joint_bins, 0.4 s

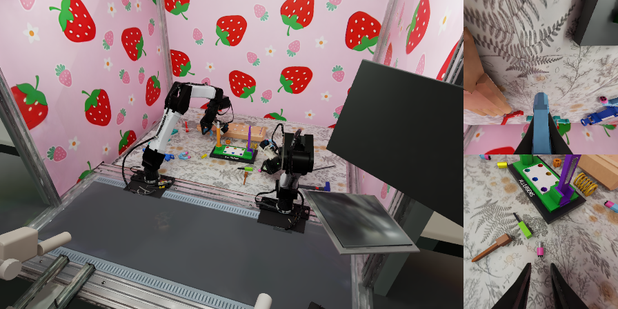R joints 10 57 16 -15 -33 -40, 197 -179 44, 37 61 -70, 86 -51 1, 31. L joints -22 131 111 -80 -18 65, 391 205 59, -4 34 -94, -100 -4 3, 12. Camera -871 -350 872, 78 25 -58, 30 -95 0

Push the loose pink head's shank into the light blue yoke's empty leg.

128 128 128 128 128 128 83 136 103 133 114 150 120 0
